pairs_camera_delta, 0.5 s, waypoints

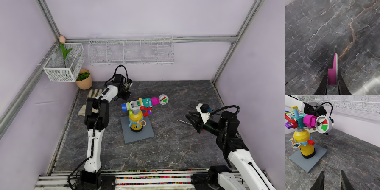R 246 105 739, -69 -38 62, 70 -55 45, 28. L -118 9 1063, 26 22 94, 85 41 -33, 15. Camera 878, 0 -63 -77

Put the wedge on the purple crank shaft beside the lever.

R: position x=+0 y=+0 z=+0 rotation rx=-0.1 ry=+0.0 rz=+0.0 grip=-1 | L: position x=+47 y=-23 z=-55 rotation rx=+11.9 ry=+7.7 rz=+12.7 grip=-15
